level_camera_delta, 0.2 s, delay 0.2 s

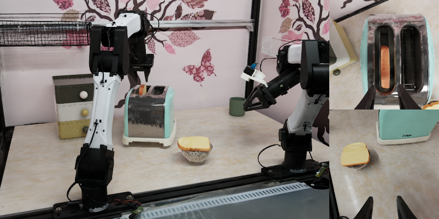R 279 321 1128, -77 62 16, 20 1 98, 37. L -84 251 1252, 5 88 47, 99 0 -11, 32. Camera 488, 0 28 96, 100 0 0

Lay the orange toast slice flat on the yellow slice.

R500500500500500500501 L500519514501500500494
